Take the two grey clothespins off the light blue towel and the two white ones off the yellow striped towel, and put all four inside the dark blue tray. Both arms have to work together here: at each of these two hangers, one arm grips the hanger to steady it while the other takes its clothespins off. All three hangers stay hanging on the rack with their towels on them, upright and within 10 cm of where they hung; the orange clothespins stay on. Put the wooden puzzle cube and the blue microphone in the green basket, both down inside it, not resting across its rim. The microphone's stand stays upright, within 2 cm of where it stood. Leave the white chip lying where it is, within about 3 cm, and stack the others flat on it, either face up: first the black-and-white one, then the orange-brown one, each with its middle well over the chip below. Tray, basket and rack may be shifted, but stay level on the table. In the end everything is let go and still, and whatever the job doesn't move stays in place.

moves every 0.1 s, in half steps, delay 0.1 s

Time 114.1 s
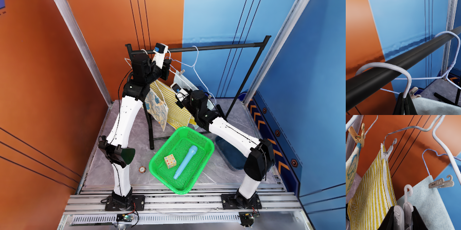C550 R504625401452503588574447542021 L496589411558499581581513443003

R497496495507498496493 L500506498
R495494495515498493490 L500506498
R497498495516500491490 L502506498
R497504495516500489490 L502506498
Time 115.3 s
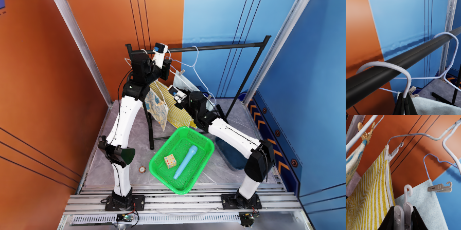C550 R503624399453503588567437538021 L496589410559500581581510442003

R480456482510496510490 L500506502
R480458483510496510490 L500506502
R480456483510496510490 L500506502
R480456483510496510490 L501506504
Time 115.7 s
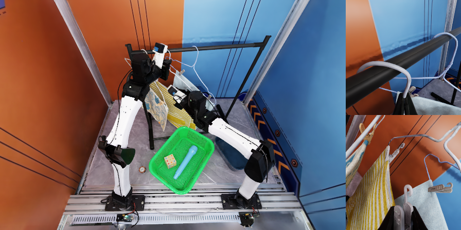C550 R502624398453504588567437539021 L496589410559500581580510441003

R483458485510496510490 L501506504
R490466490510496510490 L501506504
R493470493508496509490 L499506506503498505498
R493470495508496509490 L499506506503498505498
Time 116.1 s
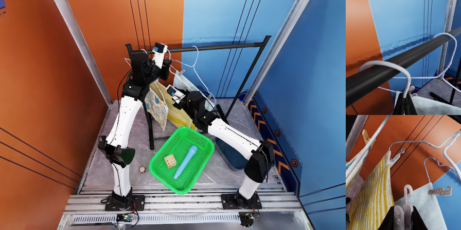C550 R501623397452503588567437539021 L496589409559500581580509441003

R495474495508498509490 L499506506505498505498
R500480498505498507490 L499506506505498505498
R509494506 L499506506505498507498
R522500518500508500490 L497508507506498509498
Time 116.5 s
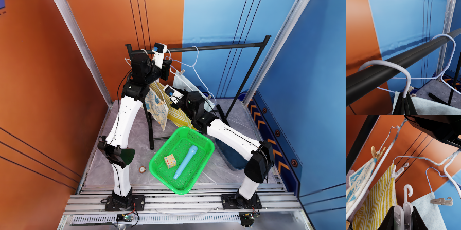C550 R496619394447498585567438541021 L496589409560499580580507440003

R522502516500510500490 L497508507506498509498
R519502515500508500490 L499508506506498511498
R517502513500508500490 L499508506504498511498
R512504508500506498490 L499508506504498511498
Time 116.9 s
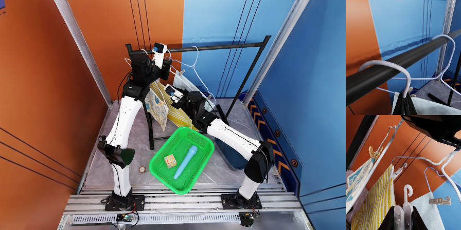C550 R498619395448497585568438540021 L496589409560499580580506440003

R507504505 L497508507504498511498
R502504502 L499508506506498511498
R500504500 L499508506506498511498
R500504500 L499508506506498511498
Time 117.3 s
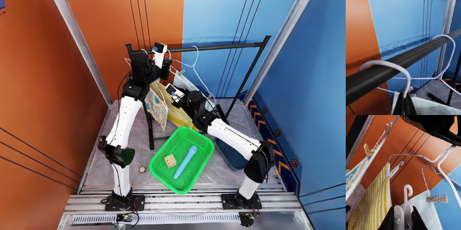C550 R499619396450497586569438538021 L496589409560500580580506440003

R498504500 L497508507506498511498
R498504498 L497508507506496511498
R498504498 L499508506506496511498
R498504500 L499508506506498511498
R500504500 L497508507506498511498
R500504500 L495508507506496511498
L497508507506498511498
R509504484 L499508506506498511498
R518502470 L497508507506498511498
R533504449 L499508506506498511498
R548500433 L497508507506498511498
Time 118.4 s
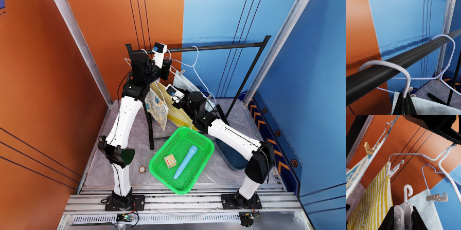C550 R500619394450497586568438538021 L496589409560499580580506440003

R557508428494506499490 L499508506506498511498
R561510427490508500490 L497508507506496511498
R553506439490508502490 L497508507506496511498
R557502440485514505490 L497508507506498511498
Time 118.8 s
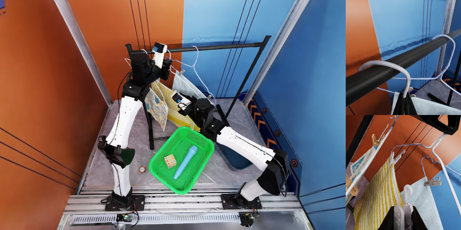C550 R508622385452502587567437539021 L497589409560499580580506440003

R561498435480520510490 L497508507506498511498
R551500441480518510490 L497508507506498511498
R564498440478522514490 L497508507506496511498
R574502442477526517490 L497508507506496511498
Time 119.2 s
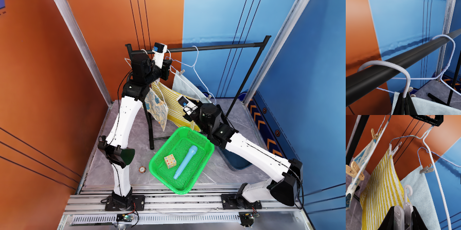C550 R514621376458507590572441538021 L497589409560499580580506440003

R568510450476524515490 L499508506506498511498
R577508454477526519490 L501514504504500511498
R588510462478530521490 L504518501503502514498
R574512471483524518490 L504520501501502514498
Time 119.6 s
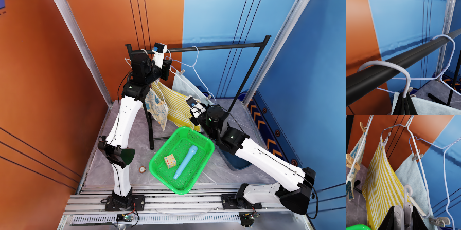C550 R524621369468513594579450534021 L497589409560499580580506440003

R581514478485526519490 L500524500500508518498
R587518489485526519490 L498528500498512521498
R580518492485524517490 L502530498498516523498
R587520499487526517490 L498522500502514522498
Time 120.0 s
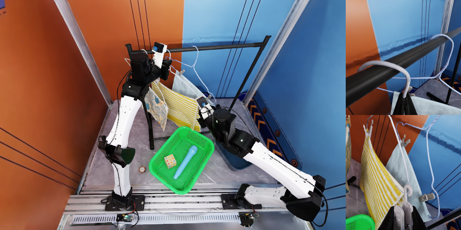C550 R535622367478518596586458527021 L496589409562501578578506438003

R587524499489524514490 L495514505506514521498
R582526500489522514490 L493510507510512520498
R584532502488522511490 L495510507510508518498
R580536502488520511490 L495510505509504516498
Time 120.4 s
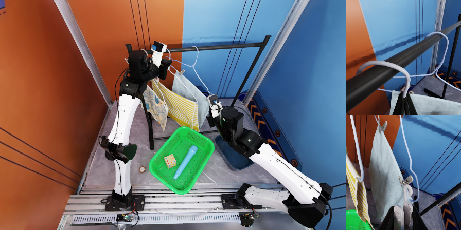C550 R548625369491522597592464517021 L496589409567503574574508433003

R572540502487516509490 L495510507509500515498
R570546502487514507490 L495510507509500515530
R566550501485512505490 L495510507511500514530
R559548499487510505490 L495494505516500511521
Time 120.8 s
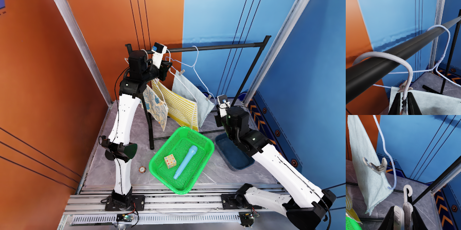C550 R561631371502528596594466508021 L497595410568510573573506432021

R557552499484510503490 L487436486534500506500
R555558497484508503490 L488434482531500502500
R550556496484506503490 L490432482531500502500
R548564497482506504490 L488434482529500502500
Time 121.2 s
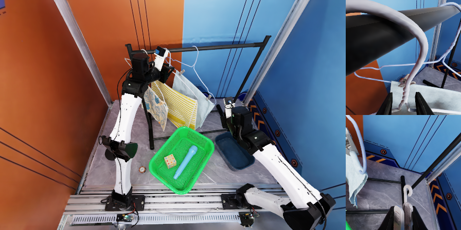C550 R571640373510537593594465504021 L497599412568512573572507431032

R544564495482504504490 L486434478529500500500
R538562497483504505490 L486434478529500500500
R536570497481502506490 L483434477529500500500
R533576500479502506490 L480432473529500500500
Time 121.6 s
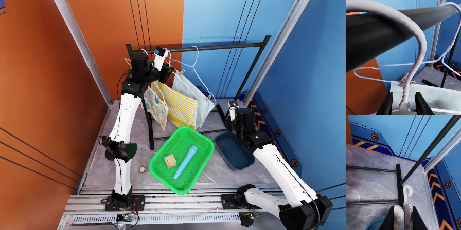C550 R580649373515545588594466501021 L497599411568513572572507431032

R527578501479500506490 L480434471529498500500
R523586502477500507490 L477432468531500500500
R520588500477498509490 L477430466531500500500
R518580500480498510490 L477428466531500500500
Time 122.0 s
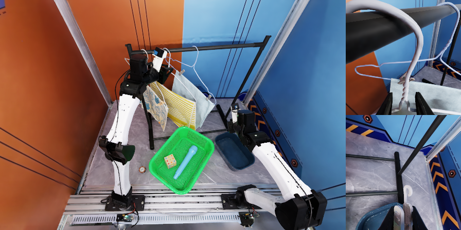C550 R586661374517555582595468501021 L495599410568513572572507431032

R515582501478498513490 L461436459527496503500
R509582502481498516490 L441444450521490504500
R506578501483498516490 L432450446517486505500
R504584499481500518490 L451444457517480503500
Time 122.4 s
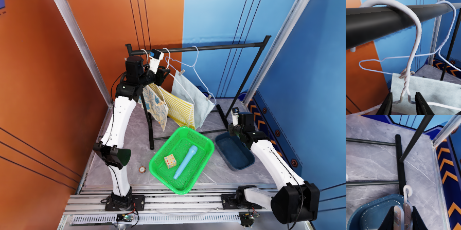C550 R591674374516566573596473503021 L490601406567517572573505432032

R502582502482504522490 L475416468525476501500
R500576502484504524490 L488372468538476498500
R498552500491504518490 L491346467550482494500
R494524499499502515490 L490338471558490493500
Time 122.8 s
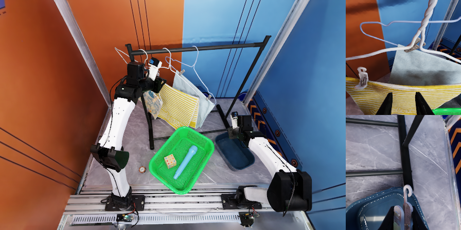C550 R593687374513576564598480504021 L487613405558534574579498439032

R490502502504500509490 L486346478558494493500
R492498502504500507490 L484344479560496492500
R494500499503500505490 L486342478560496492500
R493500497503500505490 L489344478559498490500
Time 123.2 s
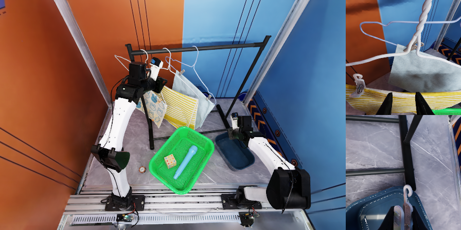C550 R593689374511576564598483504021 L487612404555535575581498441032

R495502497 L492352479555500489500
R499530496494506511490 L508378480545494489500
R505556495487510517490 L522418489531488490500
R507568496483512520490 L531462502516484491500
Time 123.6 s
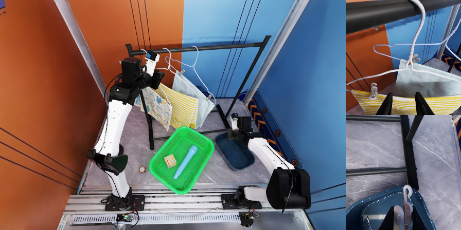C550 R592691374509577563599486503021 L485598399554522581583506444032

R511586496480514522490 L541494500504480487500
R512584500482518524490 L540510494497472484500
R509578502489512518490 L538524484496466480500
R503574504496508511490 L532528477497464476500
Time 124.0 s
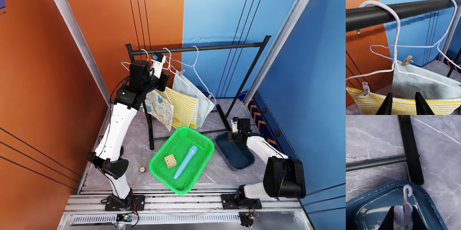C550 R595704373506584554600496495021 L492600395547524585587504450032

R497574496497502505490 L520538488503460475495
R497576495495500503490 L513542502507456474495
R500550498 L512548518514454477495
R498526502 L514550530520452480500
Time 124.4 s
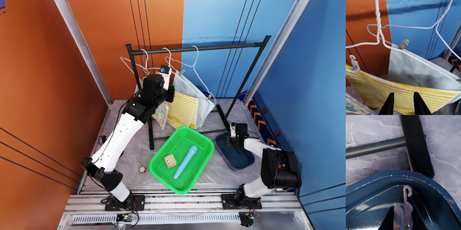C550 R595716371504586550600500492021 L496611388534528590593499464027

R499504506 L511542536527452484500
R501500506 L507532537534452485500
L501510536538454486500
R500506498 L499502535540454488500
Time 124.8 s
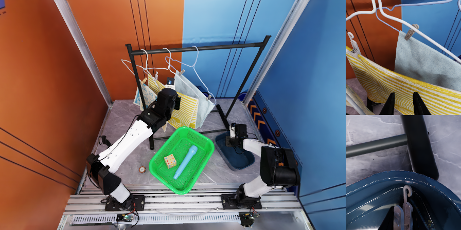C550 R595717372504586551600500492021 L498623390516524596599502483026

R500506498 L498502533539456490495
R500506498 L502514528536456495495
R500504498 L509520523528464497500
L511520516522472496500
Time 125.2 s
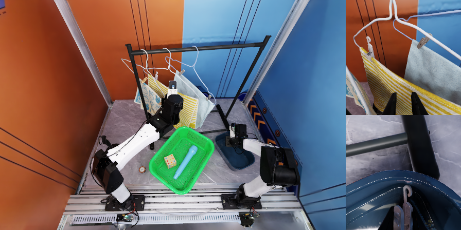C550 R595718372504586551600500492021 L498623392496509600600504503021

L487512509517482495500
L462510503513488493500
L455512497509494494500
L449496490511496492500
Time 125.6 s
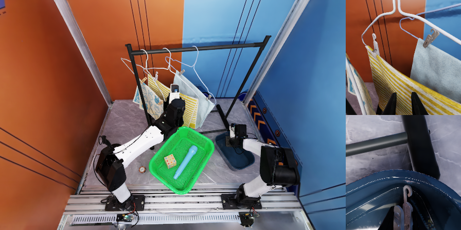C550 R595718372504586551600500492021 L496627392488505599599507512021

L456484484512498487500
L466486482512502487500
L473498487508502490500
L476506491507502493500
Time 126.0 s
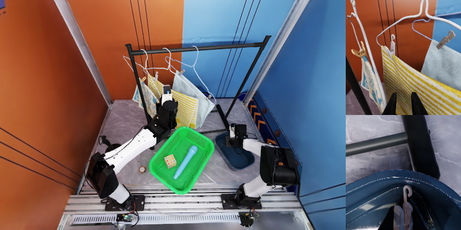C550 R595718372504586551600500492021 L487625389485503599599505515021

L487506498507504493500
L492506500507504493500
L494506501507504493500
L494508501507504493500
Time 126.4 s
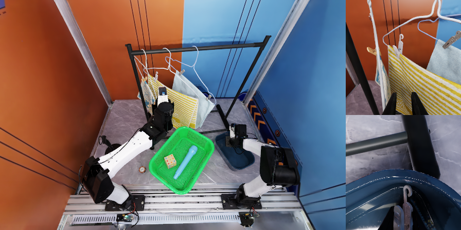C550 R595718372504586550600500492021 L483625387484503599599505516021

L494506501507504493500
L492504502507504493500
L492504502507504493500
L496504503507504493500
